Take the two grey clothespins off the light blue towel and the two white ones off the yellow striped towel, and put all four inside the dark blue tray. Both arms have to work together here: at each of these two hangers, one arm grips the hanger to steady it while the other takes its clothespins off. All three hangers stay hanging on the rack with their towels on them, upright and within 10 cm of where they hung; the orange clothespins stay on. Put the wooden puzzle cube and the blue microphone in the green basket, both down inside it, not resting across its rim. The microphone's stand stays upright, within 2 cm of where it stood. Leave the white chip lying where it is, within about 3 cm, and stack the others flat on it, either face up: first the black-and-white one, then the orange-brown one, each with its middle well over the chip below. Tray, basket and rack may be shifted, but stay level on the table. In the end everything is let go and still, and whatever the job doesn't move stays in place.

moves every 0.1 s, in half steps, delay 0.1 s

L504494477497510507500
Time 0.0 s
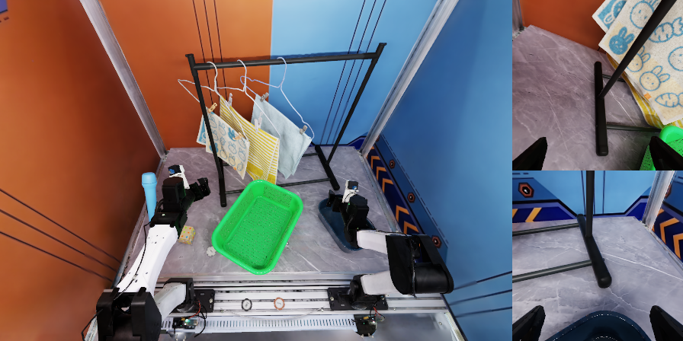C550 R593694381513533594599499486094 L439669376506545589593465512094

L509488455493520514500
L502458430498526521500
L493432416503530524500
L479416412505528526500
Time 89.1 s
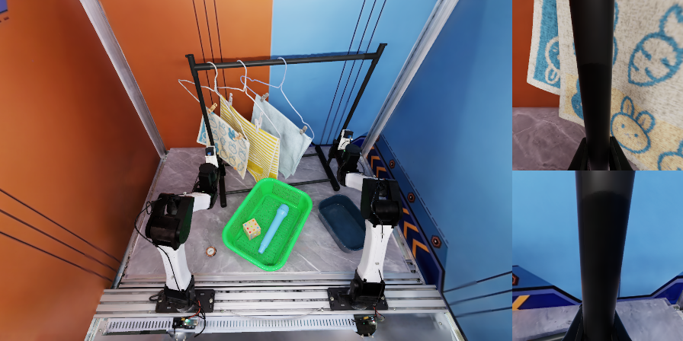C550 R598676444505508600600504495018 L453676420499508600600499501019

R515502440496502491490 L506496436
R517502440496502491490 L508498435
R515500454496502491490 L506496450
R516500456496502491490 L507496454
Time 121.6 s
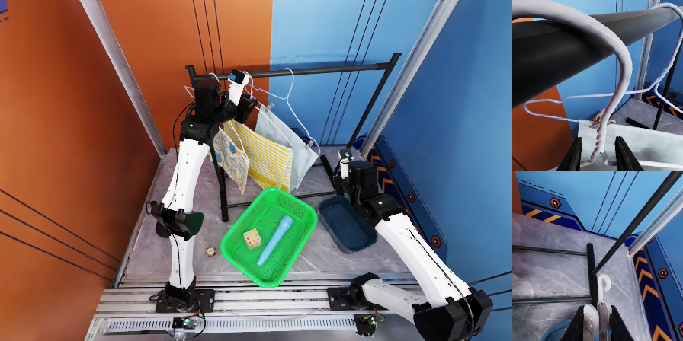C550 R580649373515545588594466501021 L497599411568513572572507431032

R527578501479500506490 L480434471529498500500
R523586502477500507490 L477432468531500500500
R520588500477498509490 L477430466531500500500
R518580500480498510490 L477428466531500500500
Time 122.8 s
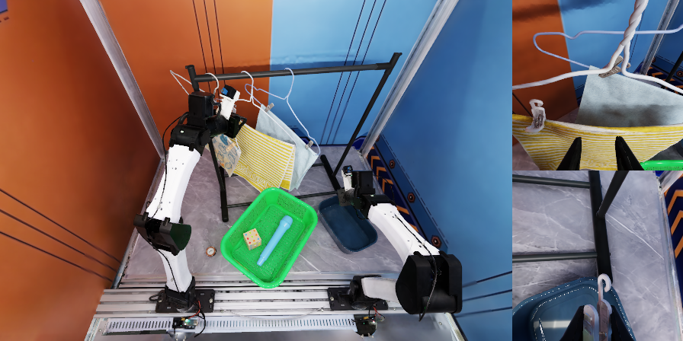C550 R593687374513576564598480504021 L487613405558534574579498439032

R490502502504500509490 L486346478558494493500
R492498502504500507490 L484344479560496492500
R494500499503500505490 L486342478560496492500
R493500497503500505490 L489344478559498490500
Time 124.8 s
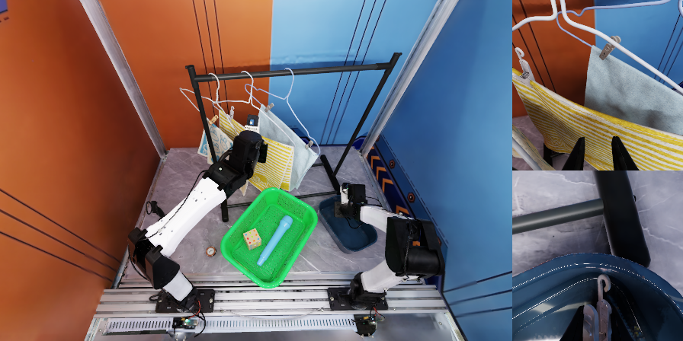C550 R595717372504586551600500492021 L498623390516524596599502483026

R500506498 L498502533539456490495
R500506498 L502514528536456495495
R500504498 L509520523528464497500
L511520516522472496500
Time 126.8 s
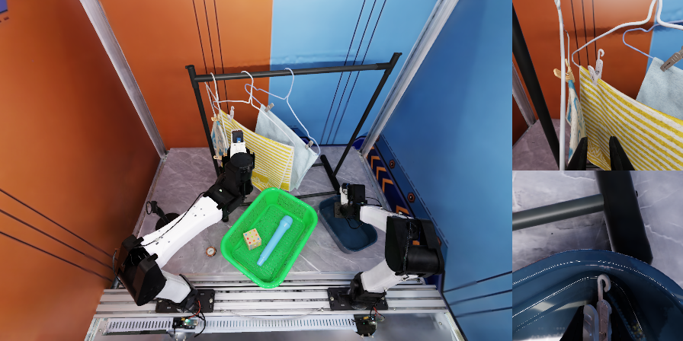C550 R595718371504586550600500492021 L480625386484503599599505516021

L503506504507504495500
L507508507505504495500
L510508508505504495500
L510506508505504495500
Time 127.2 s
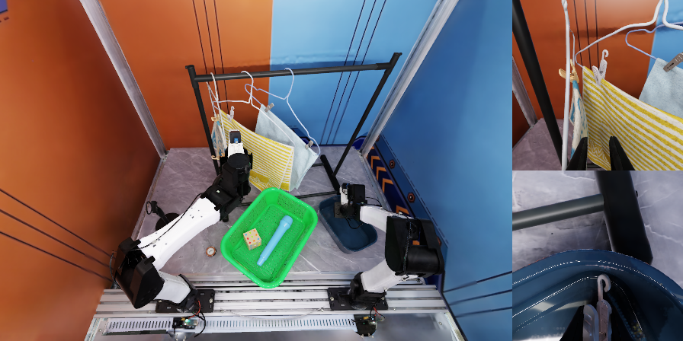C550 R595718371504586550600500492021 L479624385484502599599505516021

L510506508505504495500
L507506507505504495500
L507502507505502495500
L505498505505502495500
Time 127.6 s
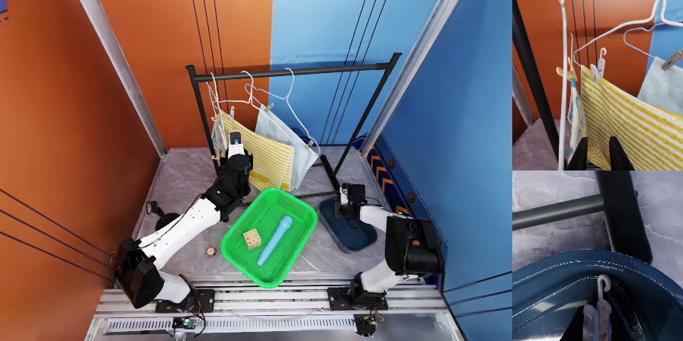C550 R595718371504586550600500492021 L480625385485502599599504515021

L505498505
L505504505
L503508504
L503508504
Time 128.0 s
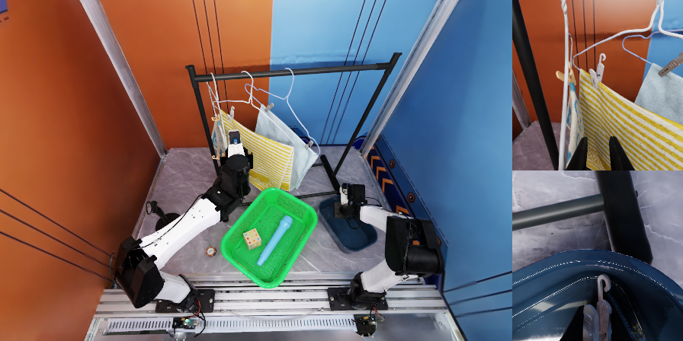C550 R595718371504586550600500492021 L480624386486499599599501514021

L500506502
hold
hold
hold
R500500500502500500524
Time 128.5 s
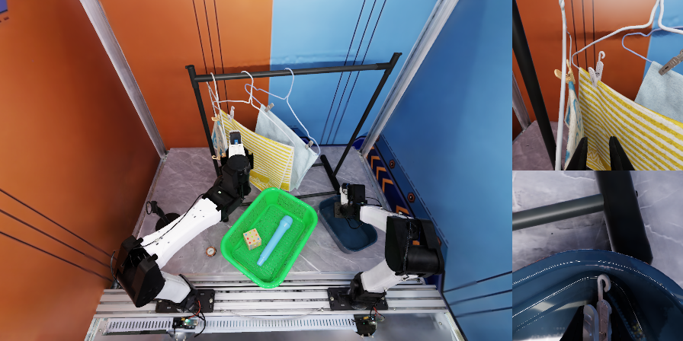C550 R595718371504586550600500492021 L480625386486500599599501514021

R500500500502500500524
R500500500502500500517
R502500500
hold
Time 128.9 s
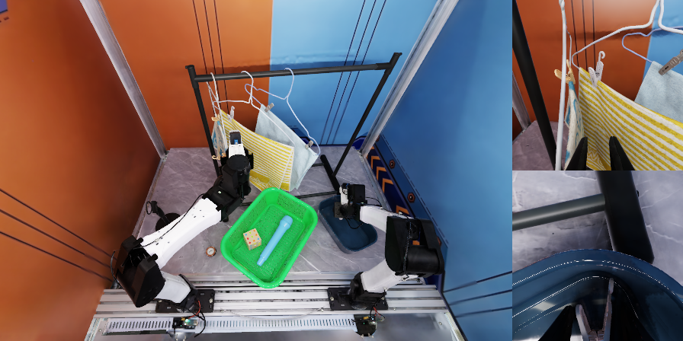C550 R594718371503586550600501493044 L480625386486500599599501514021

hold
R498482492496500499500
R499464484492500500500
R497442484492498500500
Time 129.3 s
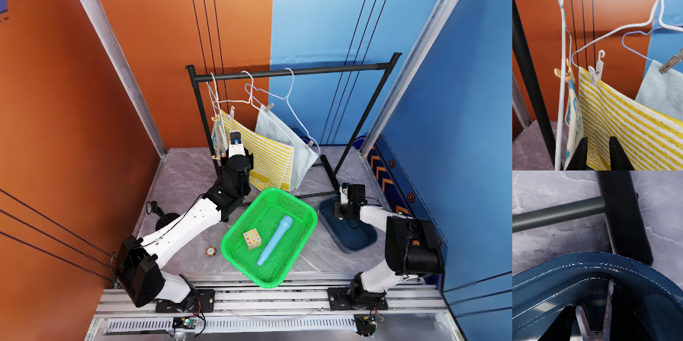C550 R594718371503587550600501493044 L480625386486500599599502514021

R497420495498496500500
R490396500505490503500
R485386499507484507500
R476376501512478508500
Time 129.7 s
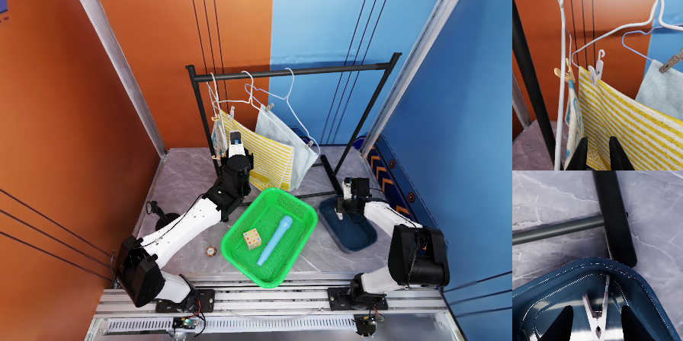C550 R594706372502586551600501494044 L480625386486500599599502514021

R470370504514474509500
R462372503512472510500
R458374504512470510500
R456376503513470512500
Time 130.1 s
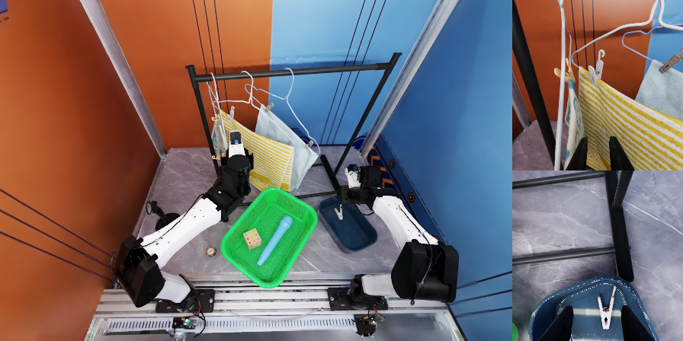C550 R591686375493580559600505505044 L480625386486500599599502514021

R454376503514470511500
R451374501514472511500
R451372501516472511500
R449374500517472513500
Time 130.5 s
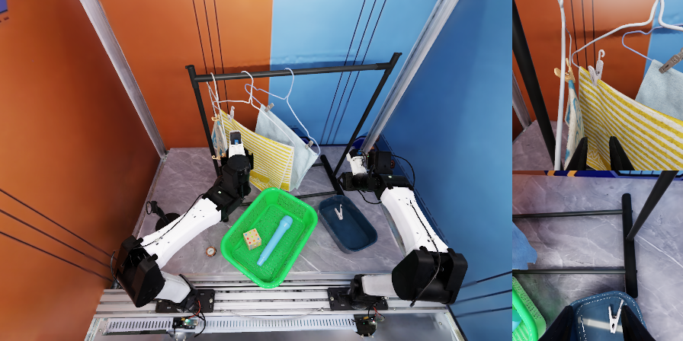C550 R586666379482574565598509517044 L480625386486500599599502514021

R443380501517470513500
R441386500514468511495
R439390500514468511495
R436392496514468509500
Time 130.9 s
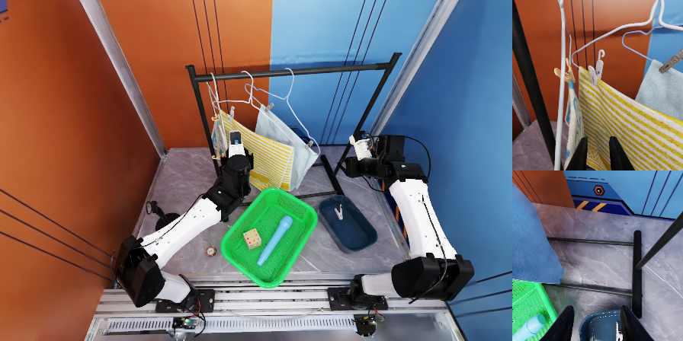C550 R580645382471564571595510530041 L480625386486500599599502514021

R431394493516468509500
R424396489516466507500
R420400487516464507500
R411410485515460505500
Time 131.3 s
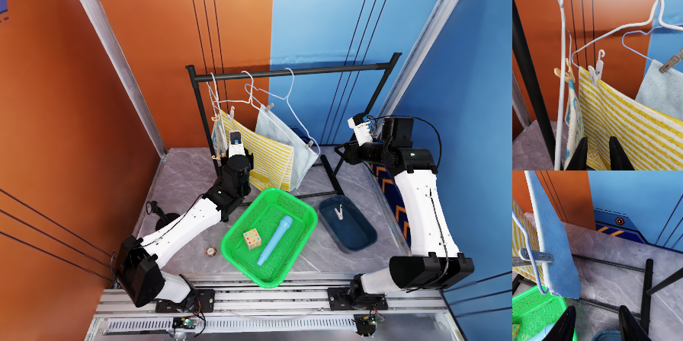C550 R571627383458554573589509544040 L480625386486500599599502514021

R403418485515458503500
R399442483510460500495
R399460485508462498495
R414478487505466497500
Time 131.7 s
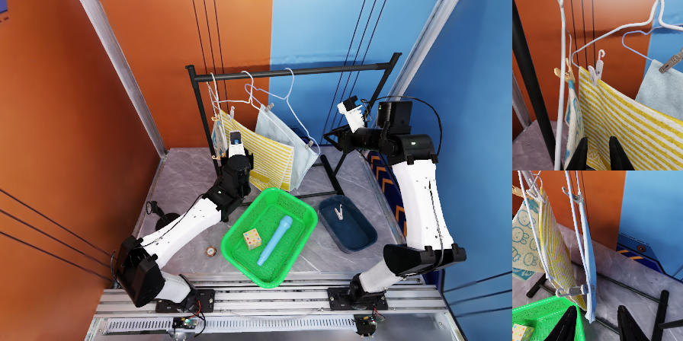C550 R556613383444546569579505561036 L480625386486500599599502514021

R419492492503470495500
R426498496501472496500
R430502496502476498500
R442502495500478498500
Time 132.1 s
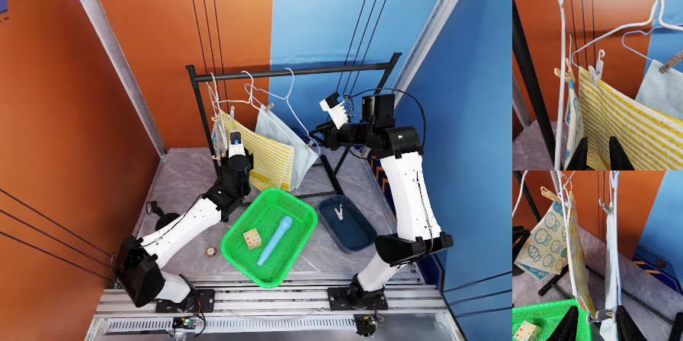C550 R544611383435545561569502572035 L480625386486500599599502514021

R458502494500484498500
R465498497502486500500
R469504496500488498500
R471506496500488500500
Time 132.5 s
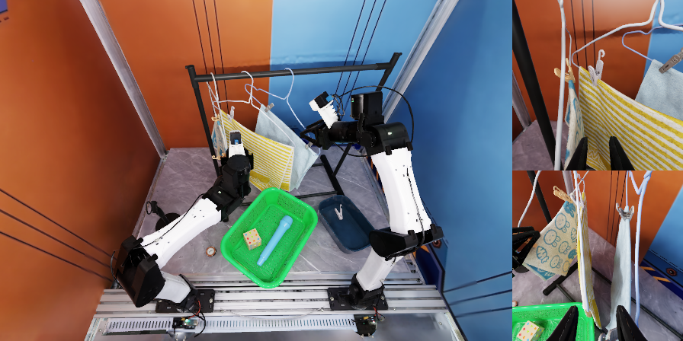C550 R538611384431546557564501577035 L480625386486500599599502514021

R471506498500490500500
R473506497500490500500
R471508500500490500500
R472508503500490500500
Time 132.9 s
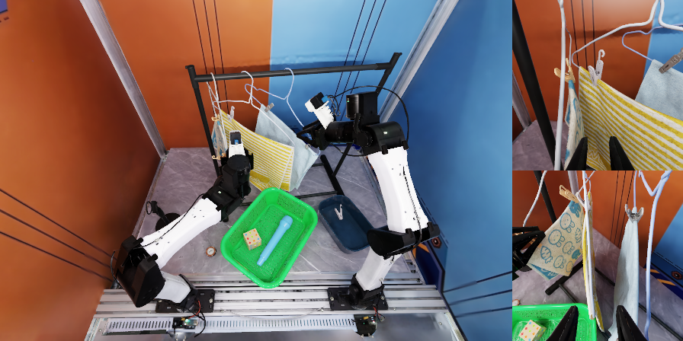C550 R535612383430546555562501579035 L480625386486500599599502514021

R476504503500492500500
R482498502502492500500
R487492496502494502500
R490492492502494502500
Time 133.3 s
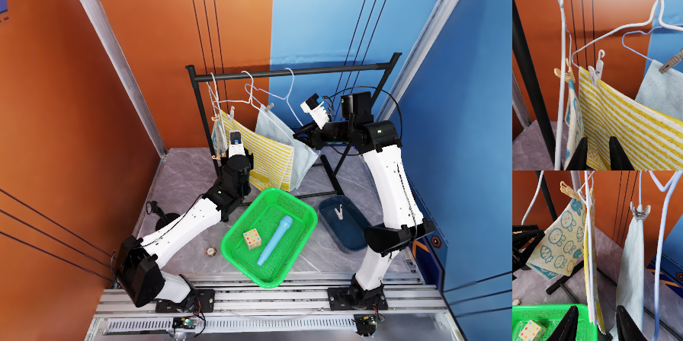C550 R533613385429547553561501580035 L480625386486500599599502514021

R490496492
R490496492
R491496494
R493496493
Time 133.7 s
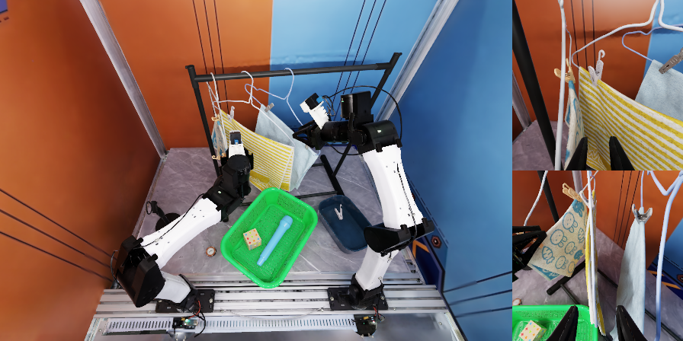C550 R532613384428546552559501580035 L480625386486500599599502514021

R497498496
hold
hold
hold
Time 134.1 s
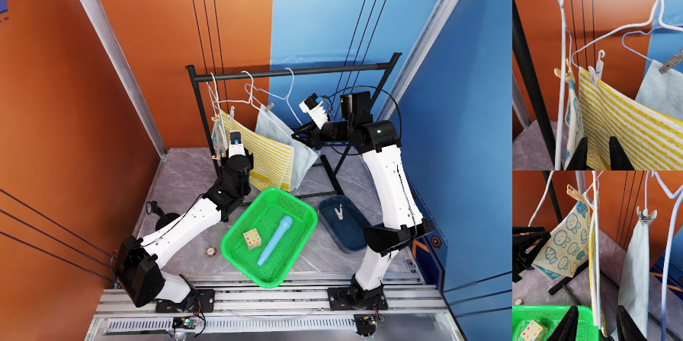C550 R531613384427546551558501581035 L480625386486500599599502514021

R483508516502502500500
R466518533506502499500
R450532545504500497500
R443550554
R456550554497504496500
R470538545500506498500
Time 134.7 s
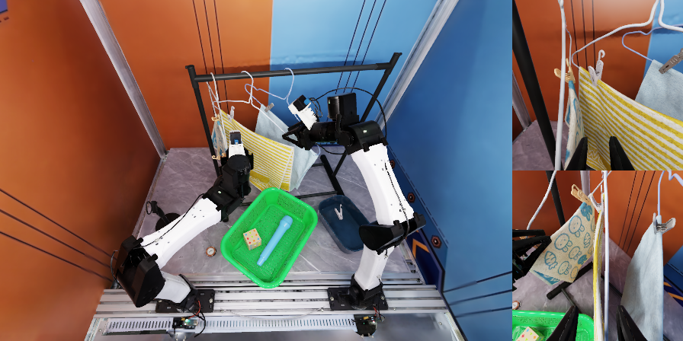C550 R523617387426546549555499584035 L480625386486500599599502514021

R478522535500508500495
R482516530500508502495
R485516525500506500500
R493516524498506500500
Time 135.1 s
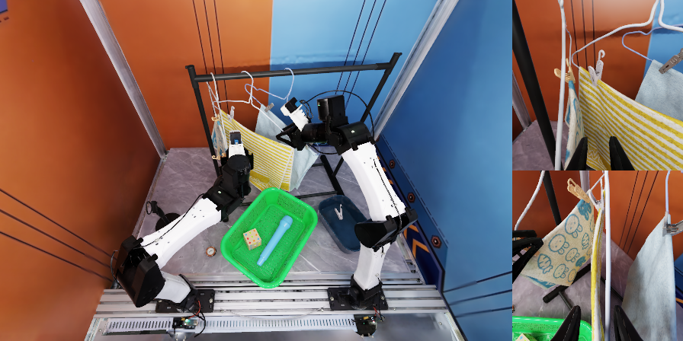C550 R519619390426546550555498584030 L480625386486500599599502514021

R498516521498506500470 L496504499498496502500
R502512518498508500470 L491508498495494505500
R503508516498508500488 L488492480496490509500
R500510510 L487476464496486511500
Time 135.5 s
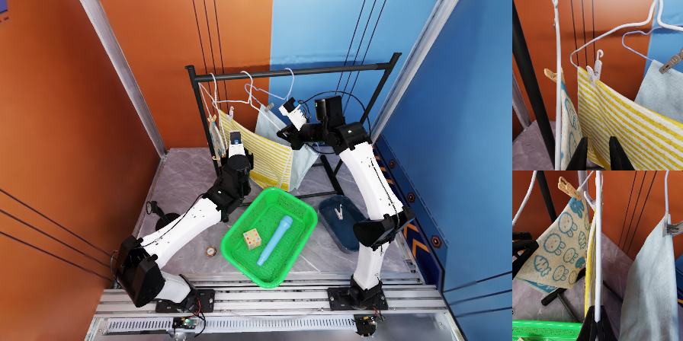C550 R518620392427546550556499583003 L480625386485501599599502515021

R502508512 L507456474500480508500
R503506514502506498500 L526438489505476503500
R503506514502506498498 L523448502504478499500
R505506513503510495498 L526480527503476495509
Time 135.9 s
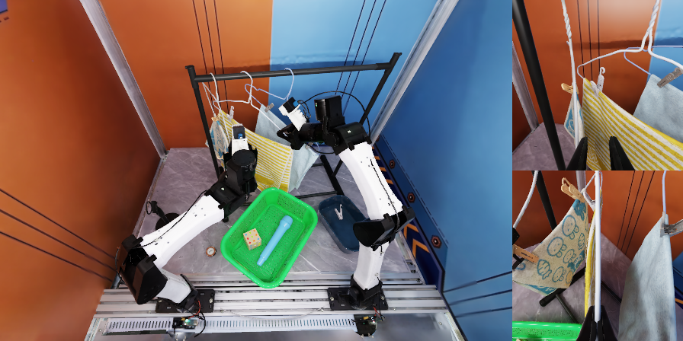C550 R518620392427546551557498582003 L483616384479497598598501521021

R506504511507514493498 L527500544506472489509
R505506507509514492498 L527500542512470479514
R508504498508516490498 L518498531517468472509
R515500493504514491498 L503516526518468470514
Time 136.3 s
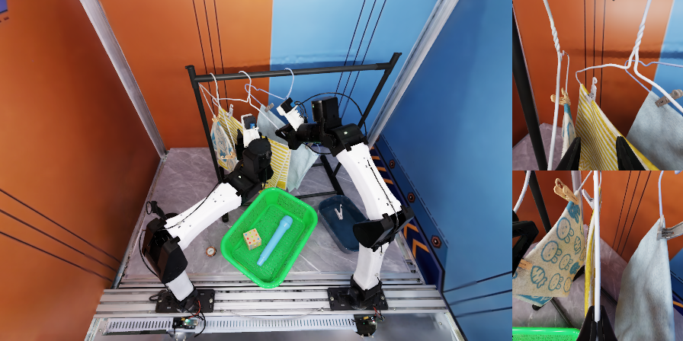C550 R517621394430545555559494580003 L488614391467495594594496532036

R516498491501510494498 L498530529520468467510
R515500493499508496498 L493546536515472475514
R515500493499506496498 L492550540511478482509
R515500493497506496498 L483540538509482486505
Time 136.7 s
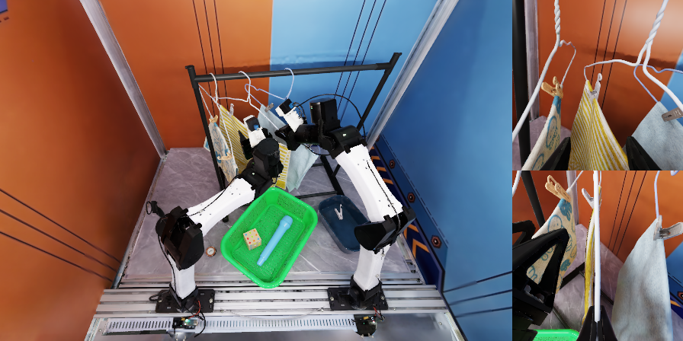C550 R517621394432545558561491579003 L490619397454493589588482544053

R515498491497506496498 L482526530510486488500
R515498491497506496498 L486518523510490490500
R513500491497504496498 L494514513507492493500
R509500494 L494514513503494495500
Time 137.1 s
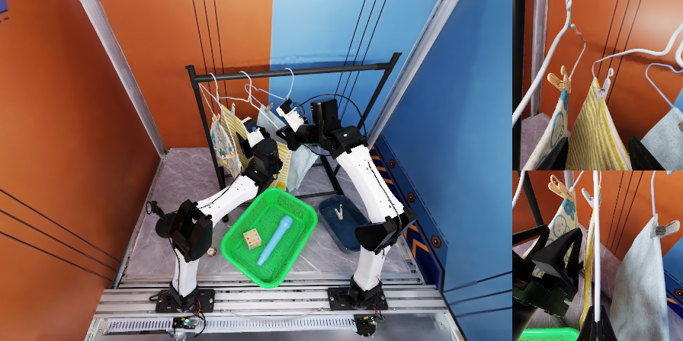C550 R518621394434545559563490577003 L488623402448491585584474548056

R503502495 L493512514502494498500
R501502496 L489512516502494498500
L489516518502494498500
L492518520
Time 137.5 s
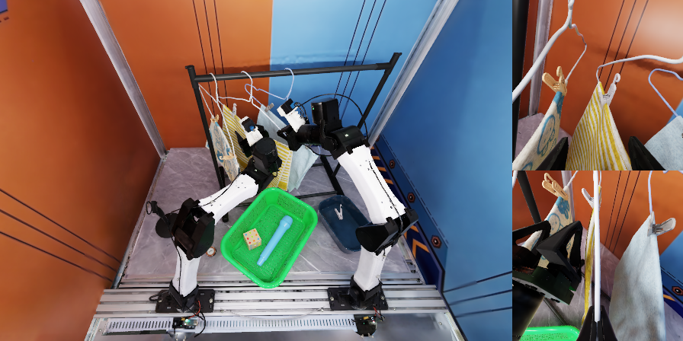C550 R519621394434546560563490577003 L486622404446490584582470549056

R499502496 L496520519500496500500
L499518515
L502516510
L503514505
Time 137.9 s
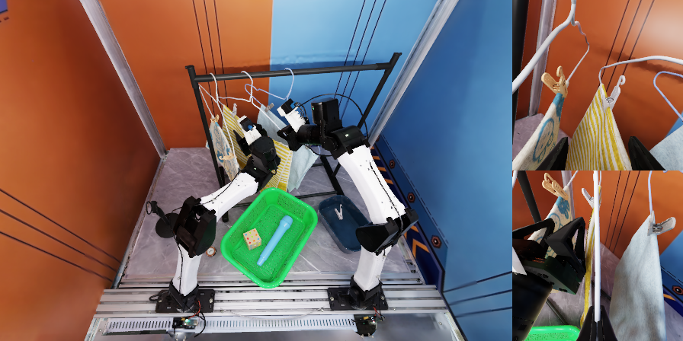C550 R519621393434546560564491577003 L485623406444490582581469550056

L503514505
L503514505
L503514505
L503514505
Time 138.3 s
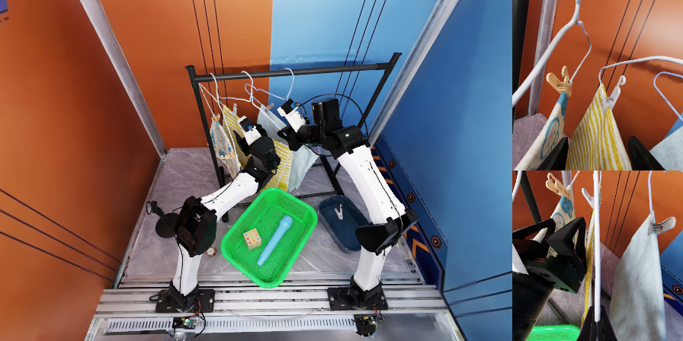C550 R519621393435546560564491577003 L485623406444489582580468550056

L503514504
L503512504
L503512504
L503512504
